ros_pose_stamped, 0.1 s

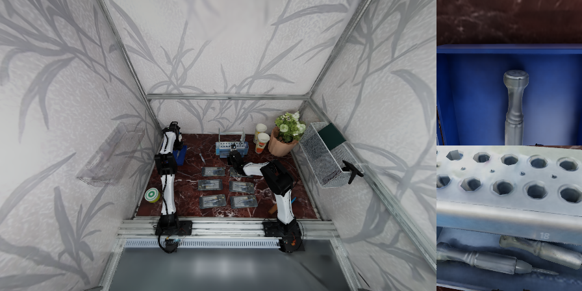R 474 -45 56, 83 15 -54, 17 -98 -1, 16. L 534 383 51, 14 10 -99, -7 -99 -11, 32. Camera -111 53 895, 63 1 -77, 1 -100 0
right_pose: {position: {x: 0.4735, y: -0.0450, z: 0.0564}, orientation: {x: -0.875, y: -0.073, z: -0.475, w: 0.047}}
right_gripper: {position: 0.0158}
left_pose: {position: {x: 0.5338, y: 0.3827, z: 0.0505}, orientation: {x: -0.996, y: 0.037, z: -0.066, w: 0.053}}
left_gripper: {position: 0.0316}

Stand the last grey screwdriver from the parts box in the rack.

right_pose: {position: {x: 0.4906, y: -0.0500, z: 0.0430}, orientation: {x: -0.884, y: -0.082, z: -0.459, w: 0.040}}
right_gripper: {position: 0.0149}
left_pose: {position: {x: 0.5315, y: 0.3827, z: 0.0411}, orientation: {x: -0.996, y: 0.042, z: -0.054, w: 0.053}}
left_gripper: {position: 0.0322}
